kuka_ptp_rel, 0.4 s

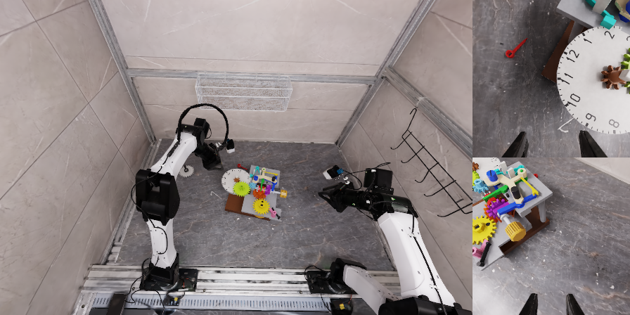R joints -11 56 53 -52 -34 -39, 258 -262 224, 58 45 -68, 62 -78 1, 26. L joints -11 113 106 -69 27 58, 411 146 188, 14 -48 -86, -96 -28 1, 45. Camera -119 83 849, 65 -1 -76, 1 -100 3

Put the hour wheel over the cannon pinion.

R: GRIP(26.4)
L: PTP_REL {A1 5.19, A2 -2.20, A3 -6.56, A4 7.48, A5 -1.73, A6 -6.15}
L: GRIP(46.3)
